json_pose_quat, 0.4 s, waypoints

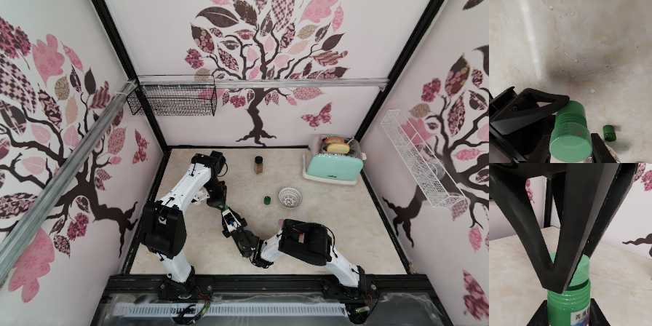R 265 162 106, 87 50 2, 49 -86 17, 33. L 276 174 151, -11 -21 -97, 99 1 -11, 33. Camera -124 72 885, 65 1 -76, 0 -100 -2
{"right": {"position": [0.265, 0.162, 0.106], "rotation": [0.125, -0.659, -0.236, -0.703], "gripper": 0.033}, "left": {"position": [0.276, 0.174, 0.151], "rotation": [0.036, 0.695, 0.709, -0.112], "gripper": 0.033}}

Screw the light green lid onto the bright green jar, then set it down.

{"right": {"gripper": 0.027}, "left": {"position": [0.275, 0.171, 0.145], "rotation": [0.034, 0.707, 0.697, -0.112], "gripper": 0.018}}
